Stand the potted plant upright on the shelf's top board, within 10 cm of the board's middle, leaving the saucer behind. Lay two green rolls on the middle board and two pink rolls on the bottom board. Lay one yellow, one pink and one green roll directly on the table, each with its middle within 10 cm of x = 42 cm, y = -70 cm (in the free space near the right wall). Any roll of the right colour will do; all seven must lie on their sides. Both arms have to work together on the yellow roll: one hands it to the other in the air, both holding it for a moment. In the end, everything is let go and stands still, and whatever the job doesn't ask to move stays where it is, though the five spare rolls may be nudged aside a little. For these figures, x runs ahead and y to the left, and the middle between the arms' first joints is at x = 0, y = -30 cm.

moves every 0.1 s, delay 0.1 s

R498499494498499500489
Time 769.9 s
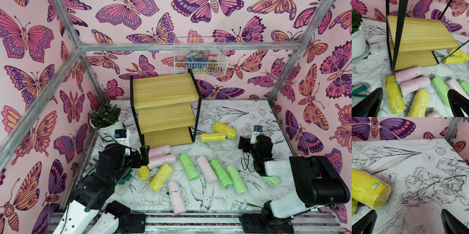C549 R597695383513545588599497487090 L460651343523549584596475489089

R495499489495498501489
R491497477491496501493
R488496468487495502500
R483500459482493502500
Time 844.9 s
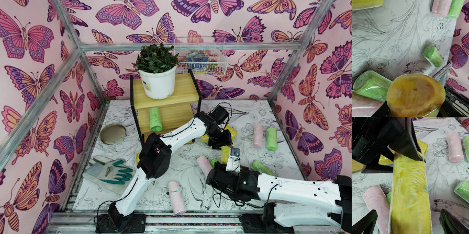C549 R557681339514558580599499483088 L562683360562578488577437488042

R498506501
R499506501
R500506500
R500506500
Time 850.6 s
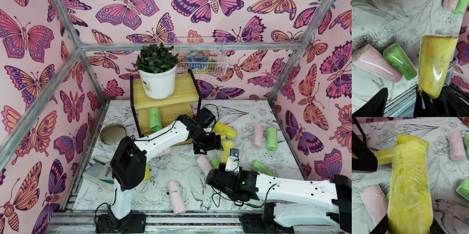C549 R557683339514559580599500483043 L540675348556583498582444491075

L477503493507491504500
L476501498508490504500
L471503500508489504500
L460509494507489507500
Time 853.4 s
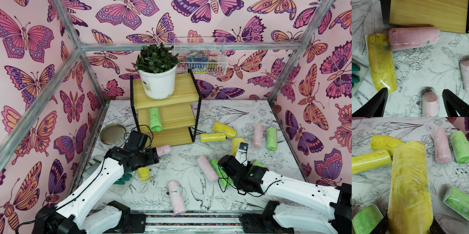C549 R573689351526560576596496471043 L465683346520589541594470518075

R507505531502497503490 L466510506498499508500
R503503533503495504490 L469510508498500507500
R504502536504496504490 L467511512497500507500
R511505541504498504490 L460512516497499508500
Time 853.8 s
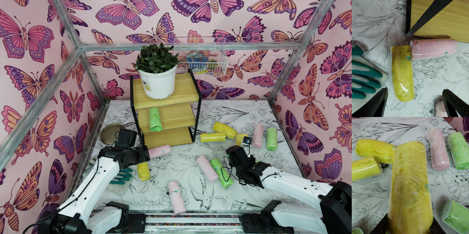C549 R580693360529561574594495468043 L454685349512590542595477523075

R506502533504497504490 L470509514498500506500
R504500536505496505490 L472505518499501506500
R505498540507496505490 L469502523500501506500
R511501547507497505490 L462502529500499507500
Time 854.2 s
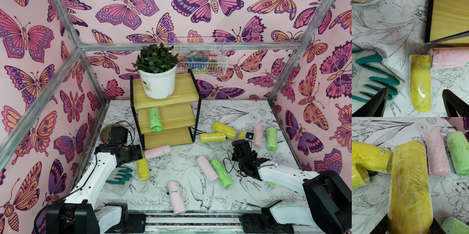C549 R587698367531564570593493465043 L444689353506592539595483526075

R503494540508496505490 L471499524501500505500
R498490540510495505490 L472499524501501506500
R497491539511495505490 L468500526501500506500
R501497540510497505490 L460502530500499507500
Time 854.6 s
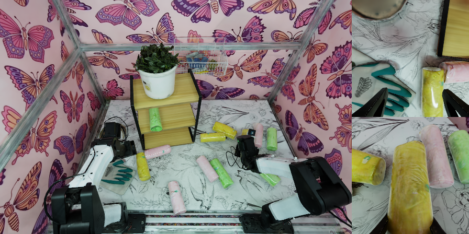C549 R591702373531564570593493464043 L436689358502592539595487527075

R501495532509497504490 L469502524500499506500
R498492529509497504490 L471501523500500506500
R495490527510496504490 L471501523500500506500
R496493526509497504490 L467502524499498507500
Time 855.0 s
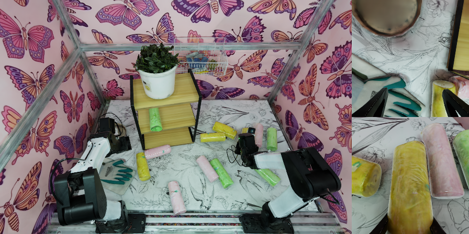C549 R594706379531564570593494464043 L428690366497592539595491528075

R496494522508497504490 L471502520499498506500
R496494521508497504490 L476502516499499506500
R495494521508497504490 L478502514499499505500
R495495520508497503490 L478502513498498505500
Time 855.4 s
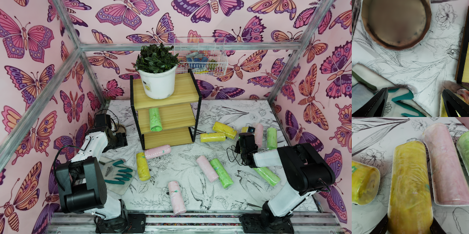C549 R595708381531564571593495464043 L423691370494592539595494529075

R495496517507497503490 L480503512498498504500
R495496514506497503490 L482502509498498504500
R496498513505497503490 L483503508498498503500
R496499513504497503490 L483503508499498503500
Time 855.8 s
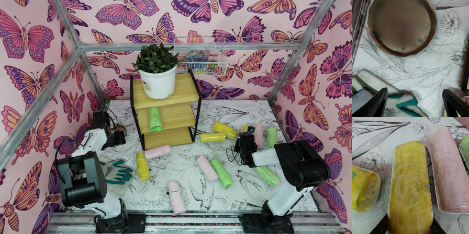C549 R595709383531562573593496464043 L419691373492592538595496530075

R496501513504497503490 L482503508498498503500
R495502511503497503490 L483503508498498503500
R495501509503497503490 L486503506498499503500
R495500507502497503490 L489503504498499503500
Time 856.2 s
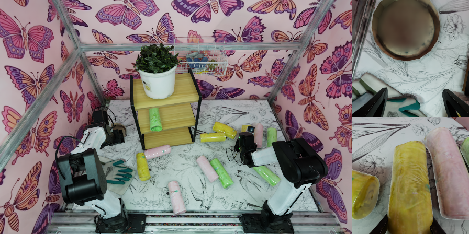C549 R595709385531560574593497464043 L417691375490592538595497530075

R495500507502497503490 L490503502498499502500
R495500506502497503490 L490503502498499502500
R495499507502497503490 L490503502
R495499505501497503490 L490504502
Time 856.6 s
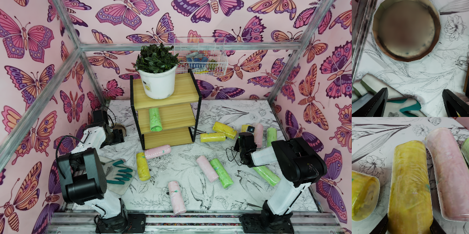C549 R595710386530560574593498464043 L416691375490592538595498530075

R495499504501497502490 L492503501
R496499503 L495502500
R497499502 L498500500
hold
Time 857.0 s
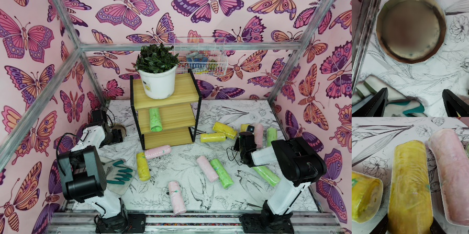C549 R594709387528560575594499466043 L415692376488592537595500531075

hold
hold
hold
hold
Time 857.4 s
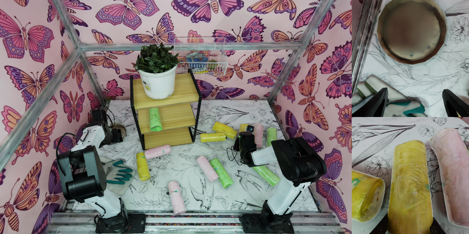C549 R594710387527560575594500467043 L414692376488592537595500531075

hold
R501499500500501500527 L500501499500499500460
R501499500500501500527 L500501499500499500460
R501499500500501500524 L500501499500500500467
L501501500500500500488
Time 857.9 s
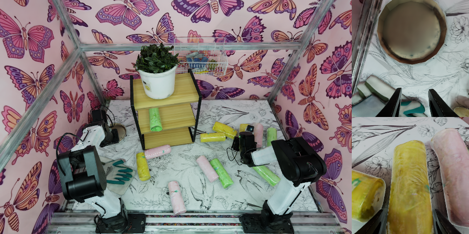C549 R594709387527560576594500467068 L414692376488592537595500531030

L501501500500500500493
hold
hold
hold
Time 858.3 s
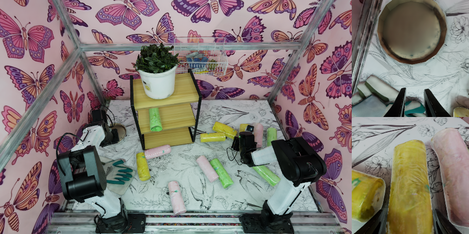C549 R594710387527560575594500467068 L414692376488592537595500531024

hold
hold
R501493498
R500488497
R499479495
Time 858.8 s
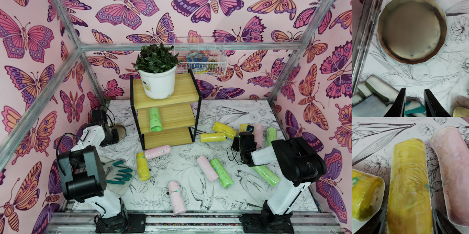C549 R594710386527561574594499467068 L414692376488592537595500531024

R498471494
R497465492
R496465489
R490470482499499499500
